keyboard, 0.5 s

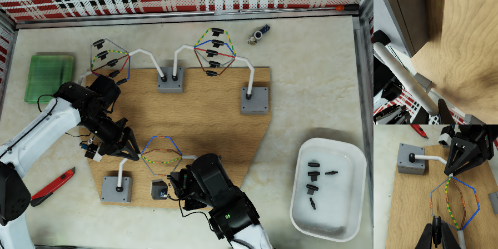R -145 813 89, -72 62 31, 12 -32 94, 10. L -264 857 158, 51 71 -48, 5 53 85, 10. Camera 942, -14 95 26, 99 14 0

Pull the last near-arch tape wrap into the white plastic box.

R> d74 r6 s2 k1 e8 l5 x10 L> d1 r5 w2 i1 z49
